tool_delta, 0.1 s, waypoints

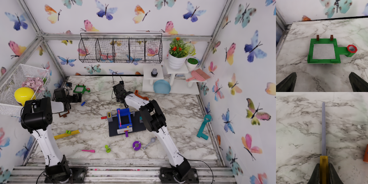R -105 845 654, -10 73 68, 99 0 15, 14. L -471 825 652, 1 51 86, 100 4 -3, 95. Camera 881, 1 77 63, 100 -1 0

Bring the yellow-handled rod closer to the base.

R498498501500499500486 L500500500499500501501
